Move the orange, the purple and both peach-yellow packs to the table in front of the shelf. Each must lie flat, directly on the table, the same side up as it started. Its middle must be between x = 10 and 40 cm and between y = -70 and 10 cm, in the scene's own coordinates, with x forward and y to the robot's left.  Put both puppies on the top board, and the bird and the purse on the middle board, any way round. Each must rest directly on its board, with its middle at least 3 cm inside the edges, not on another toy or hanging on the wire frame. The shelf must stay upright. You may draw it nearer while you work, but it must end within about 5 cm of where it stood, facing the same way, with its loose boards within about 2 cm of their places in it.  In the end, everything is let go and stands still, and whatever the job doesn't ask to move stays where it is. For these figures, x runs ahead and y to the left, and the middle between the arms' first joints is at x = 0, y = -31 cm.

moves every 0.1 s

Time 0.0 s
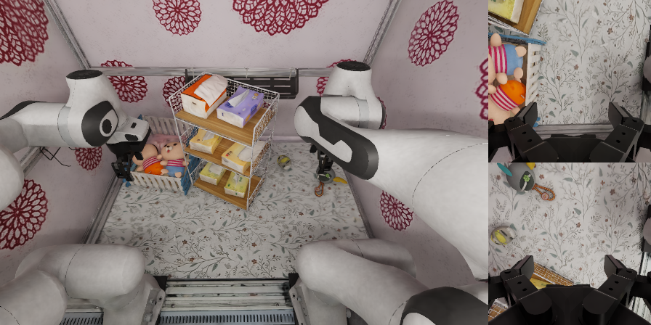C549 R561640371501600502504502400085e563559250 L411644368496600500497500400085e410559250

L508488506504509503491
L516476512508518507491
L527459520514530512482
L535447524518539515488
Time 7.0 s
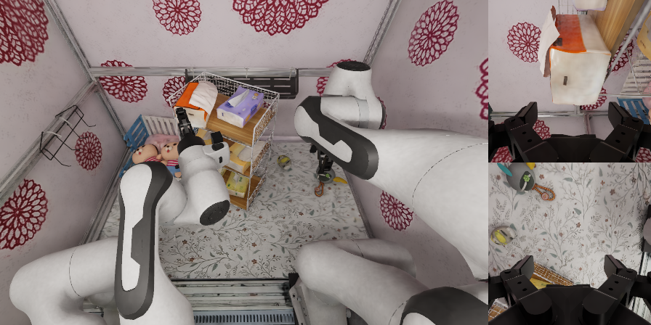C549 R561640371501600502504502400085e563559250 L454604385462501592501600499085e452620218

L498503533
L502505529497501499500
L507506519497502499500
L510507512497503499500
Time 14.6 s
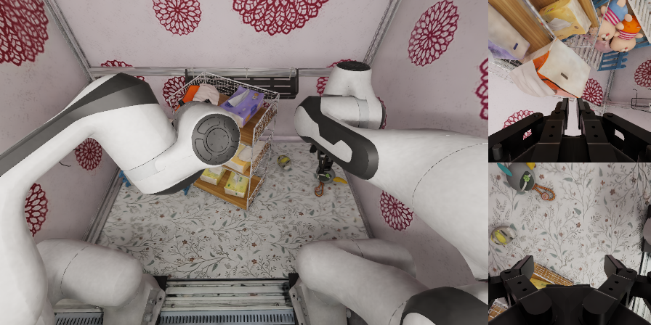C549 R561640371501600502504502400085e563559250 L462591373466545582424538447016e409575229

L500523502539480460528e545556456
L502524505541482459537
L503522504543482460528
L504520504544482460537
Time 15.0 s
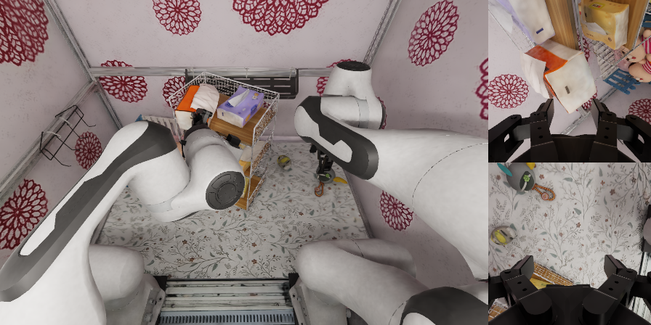C549 R561640371501600502504502400085e563559250 L464599374465531589454577455047e419585220

L503518504545481461529
L502512504540484467530
L501508504535486472521
L500500503524492482513
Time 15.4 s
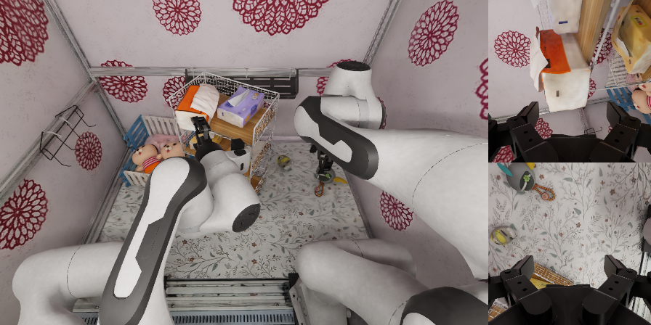C549 R561640371501600502504502400085e563559250 L465606375455510589495599487083e437605215

L501496502515496490500e520532498
L501494502508499495500e510517499
L502497502504501497500
L502499503503501499500
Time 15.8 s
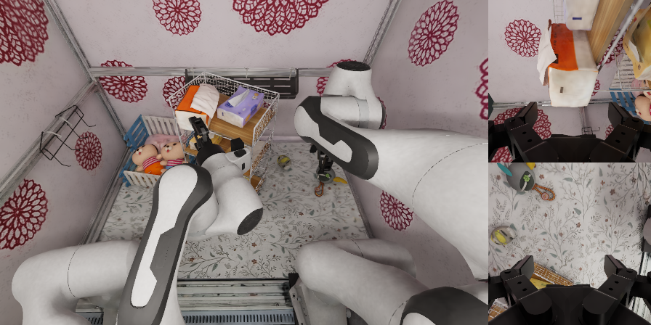C549 R561640371501600502504502400085e563559250 L465605375453505588501600495085e440611214

L502499503
L502499503
L501500503
L501500502
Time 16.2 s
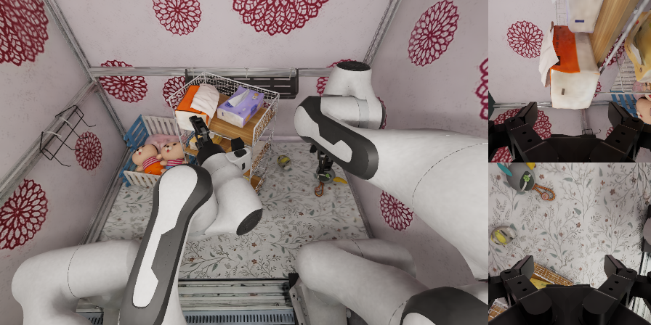C549 R561640371501600502504502400085e563559250 L465605375454504589502600497085e441612214

hold
hold
hold
hold
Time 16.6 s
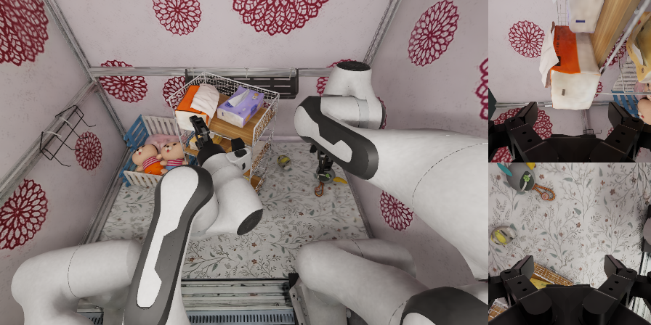C549 R561640371501600502504502400085e563559250 L465605376453503588501600498085e443613214

hold
hold
L492501514499497500500
L484501528499494499500
L477501540499493499500
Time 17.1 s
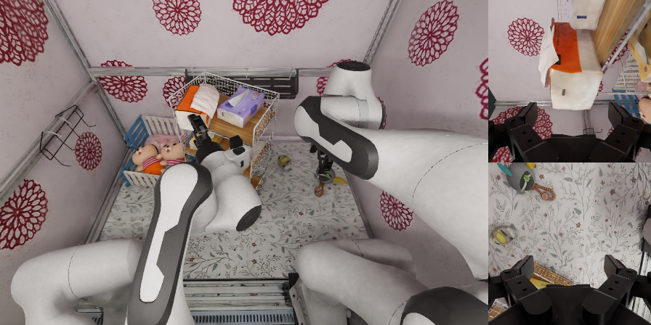C549 R561640371501600502504502400085e563559250 L462605379451502587502600498085e446613216

L474501547499494499500
L480501542498496499500
L487502534
L497502521
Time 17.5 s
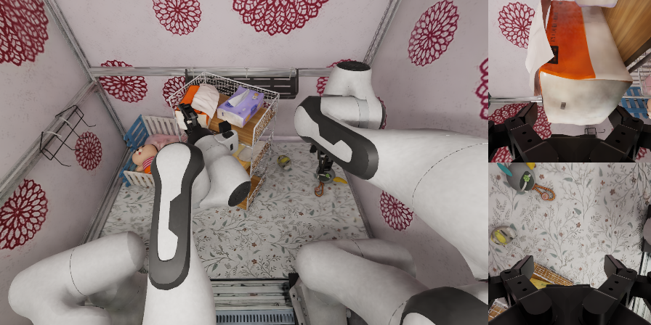C549 R561640371501600502504502400085e563559250 L455604389447502585502600498085e458612224

L504502511
L507502504498501500460
L508501501499501500460
L507501500499501500460
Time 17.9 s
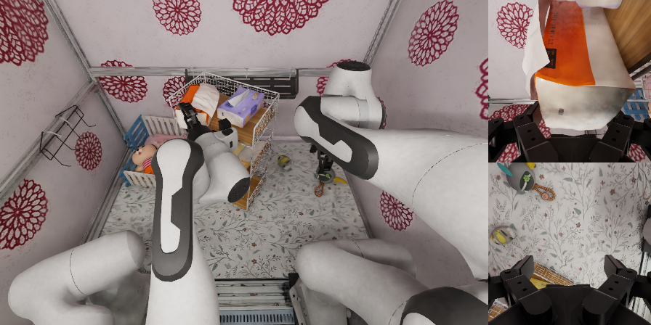C549 R561640371501600502504502400085e563559250 L454604392447503585502600498068e460611226

L506502500499500500460e494485500
L504501499499500499460e493486499
L503500497499500499460
L497490486499499499460
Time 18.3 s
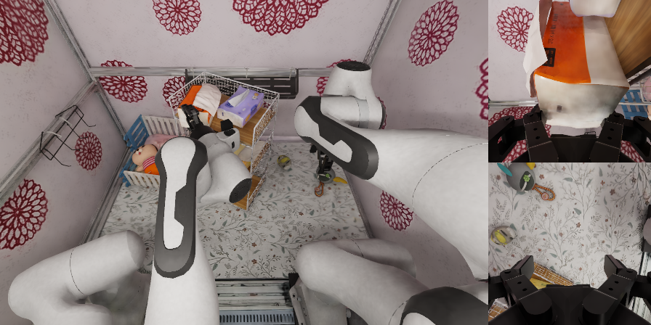C549 R561640371501600502504502400085e563559250 L456605392448503585502600498057e460609226

L492480475499498499460
L491481476
L492486481
L493493488
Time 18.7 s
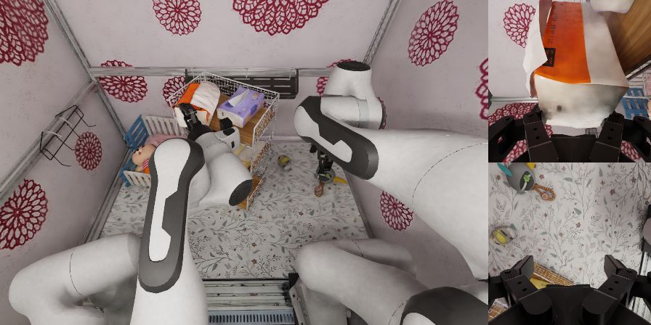C549 R561640371501600502504502400085e563559250 L456601387448503585504600498057e454608223

L492497494
L491498496498499502490
L493497496
L496498497
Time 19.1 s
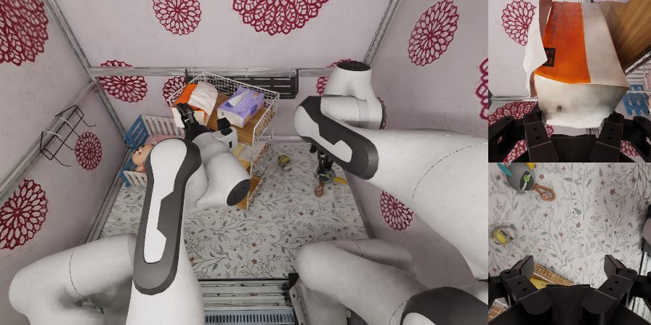C549 R561640371501600502504502400085e563559250 L454600387447504585503600497057e453608222

L499499497
L501500498
hold
hold
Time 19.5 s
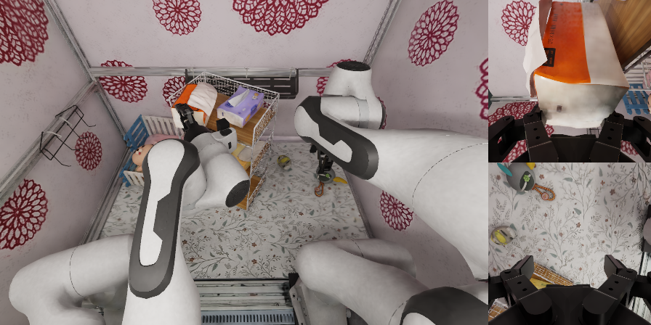C549 R561640371501600502504502400085e563559250 L454600386447504585502600496057e452607221

hold
hold
L497494482500497500490
L495489463500495500490
L493481438501493500490
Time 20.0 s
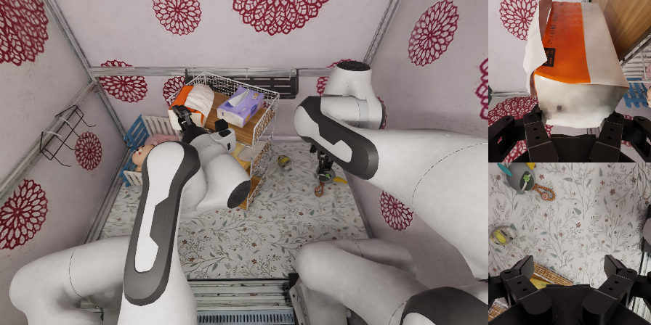C549 R561640371501600502504502400085e563559250 L452599381444505582502600496057e447608218

L494474419501493500490
L492471408502492500490e415528463
L490471405502491500490e416528470
L485491418502486501490
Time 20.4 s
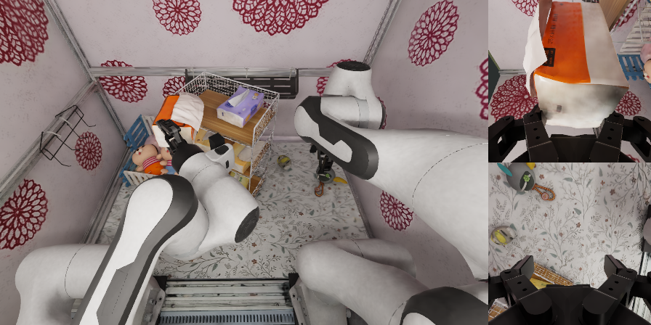C549 R561640371501600502504502400085e563559250 L448593355436505576503600495057e425613209

L480509432501481504490
L474538456501474507490e499503499
L471562473501468509490e530494505
L469578484501465510490
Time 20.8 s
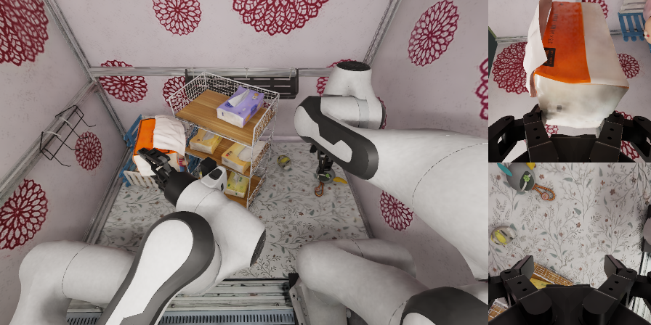C549 R561640371501600502504502400085e563559250 L439602339419500559497600495057e418616207

L469587490500463509490
L468589493500463508490
L468588493500464507490
L469589497497468503490
